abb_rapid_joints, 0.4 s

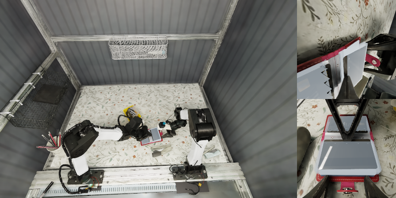R joints 2 107 52 -44 -49 -103, 250 -165 16, -15 75 -64, 98 19 -1, 54. L joints -52 107 51 11 20 -71, 235 -83 32, 14 -74 -66, 13 -65 75, 0. Camera -137 -67 886, 63 -1 -78, -4 -100 -1
T_ROB_R: MoveAbsJ [2.1,107.5,52.1,-44.1,-49.2,-102.9], vmax, fine, tool0;
T_ROB_R: g_MoveTo 54.2;
T_ROB_L: MoveAbsJ [-51.6,107.0,51.5,11.1,20.3,-71.3], vmax, fine, tool0;
T_ROB_L: g_MoveTo 0.0;

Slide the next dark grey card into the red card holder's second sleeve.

T_ROB_R: MoveAbsJ [2.6,108.4,51.2,-42.0,-49.0,-102.5], vmax, fine, tool0;
T_ROB_R: g_MoveTo 55.1;
T_ROB_L: MoveAbsJ [-51.6,107.0,51.2,9.9,19.5,-71.3], vmax, fine, tool0;
T_ROB_L: g_MoveTo 0.2;
